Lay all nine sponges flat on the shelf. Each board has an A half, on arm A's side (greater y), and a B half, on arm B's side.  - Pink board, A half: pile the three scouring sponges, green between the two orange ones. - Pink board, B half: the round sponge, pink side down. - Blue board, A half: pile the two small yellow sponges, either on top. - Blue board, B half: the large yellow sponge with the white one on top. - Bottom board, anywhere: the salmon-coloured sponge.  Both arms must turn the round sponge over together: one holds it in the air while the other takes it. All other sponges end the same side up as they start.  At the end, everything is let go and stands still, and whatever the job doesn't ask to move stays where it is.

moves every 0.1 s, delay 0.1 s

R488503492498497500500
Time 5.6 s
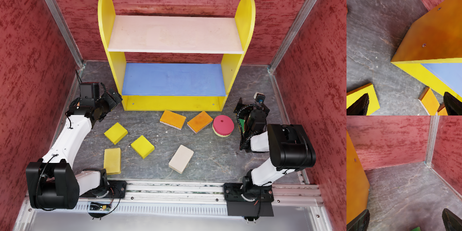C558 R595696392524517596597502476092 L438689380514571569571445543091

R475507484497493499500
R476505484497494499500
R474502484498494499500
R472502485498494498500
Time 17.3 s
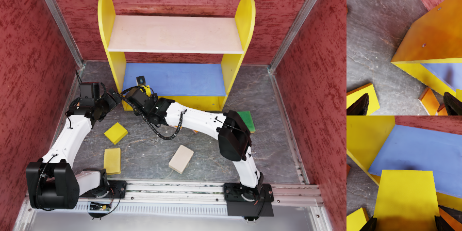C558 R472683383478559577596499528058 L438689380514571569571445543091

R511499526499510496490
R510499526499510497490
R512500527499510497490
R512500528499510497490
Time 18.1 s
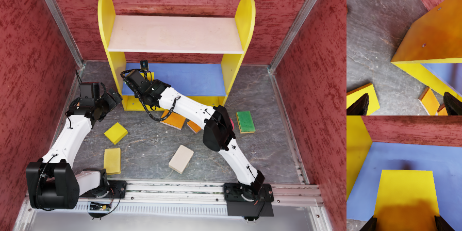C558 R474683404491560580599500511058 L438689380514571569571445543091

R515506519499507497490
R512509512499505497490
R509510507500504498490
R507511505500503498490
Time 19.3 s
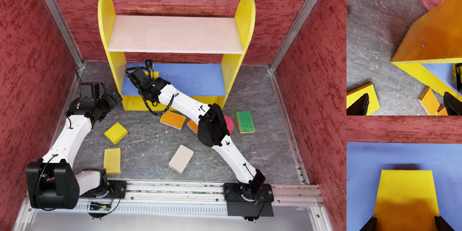C558 R478692412497561579600499504058 L438689380514571569571445543091

R505500500
R505500500
R506500500
R506500499
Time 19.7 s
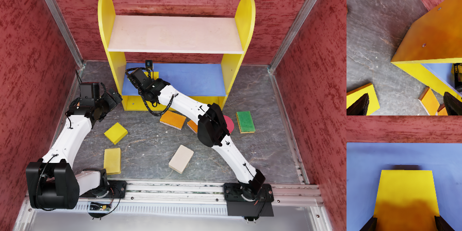C558 R477692413497561579600499504058 L438689380514571569571445543091

R506500499
R505500499
R505499498
R504499498
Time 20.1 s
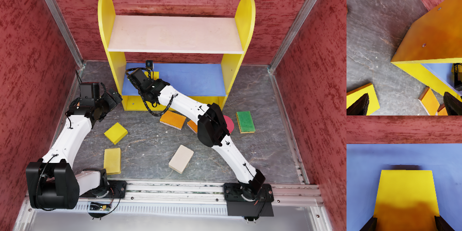C558 R478692413498560580600500502058 L438689380514571569571445543091

R504499498
R504499498
R503499498
R503500498
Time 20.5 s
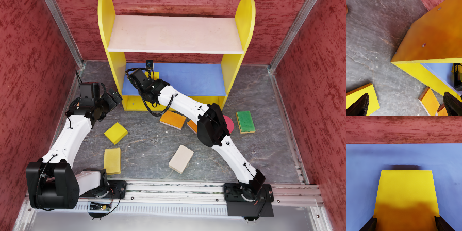C558 R478692413499560580600499502058 L438689380514571569571445543091

R502500498
R501500498
R501500499
hold
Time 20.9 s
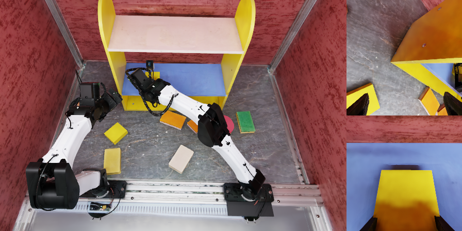C558 R479692413500560580600498502058 L438689380514571569571445543091

hold
hold
hold
R499500500500499501534 L501506491496503502500
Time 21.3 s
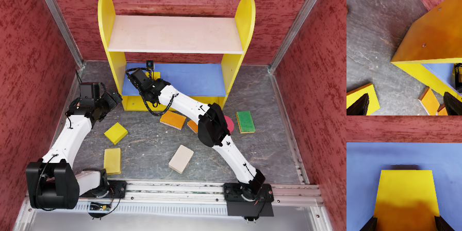C558 R479692413500561580600498502058 L438689380514571569571445543091

R498500500500499501534 L501512482492506505500
R497498501501499502522 L502520470486511508500
R494498500 L502525461483514511500
R494498500 L502519467487512509500
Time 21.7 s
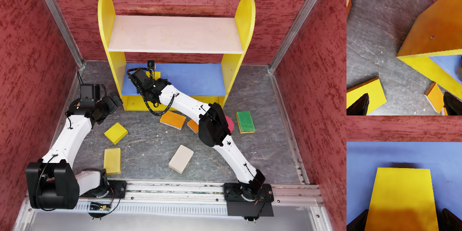C558 R480693413501561579600497501090 L438692375514577562575451544091

R494496493 L502520464485513509500
R495494485 L501524460483515510500
R496494485 L500521466485512508500
R496491482 L499523462484513509500
